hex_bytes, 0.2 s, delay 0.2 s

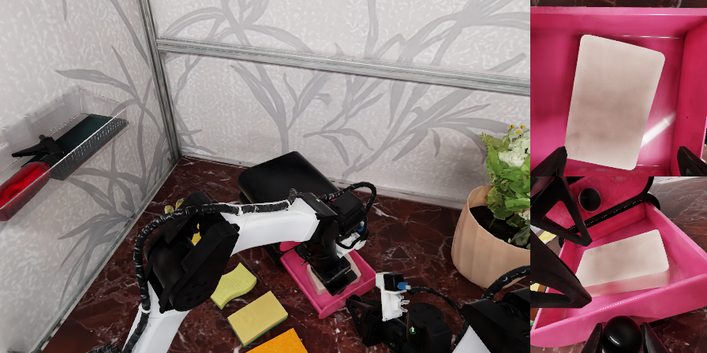R 203 726 394, -49 34 80, 85 36 38, 31. L 140 694 449, 21 97 14, 53 1 -85, 87. Camera 760, 0 66 75, 100 0 0

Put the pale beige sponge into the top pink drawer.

800800800800800800FFF83A7F97D67F883E8080FE
